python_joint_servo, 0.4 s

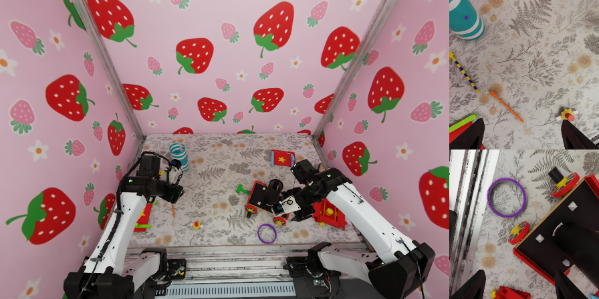R joints 23 67 64 -81 -10 -87, 164 -204 171, 4 22 -97, 94 32 11, 70. L joints -3 62 60 -59 13 24, 253 257 190, 45 -25 -86, -49 -87 0, 76. Camera -132 66 863, 67 -2 -74, -2 -100 1
right.servo_j([0.402, 1.166, 1.123, -1.410, -0.180, -1.517])
right.gripper.move(0.070)
left.servo_j([-0.050, 1.087, 1.051, -1.035, 0.229, 0.416])
left.gripper.move(0.076)

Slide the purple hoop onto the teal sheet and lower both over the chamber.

right.servo_j([0.625, 1.199, 1.104, -1.359, -0.090, -1.657])
right.gripper.move(0.071)
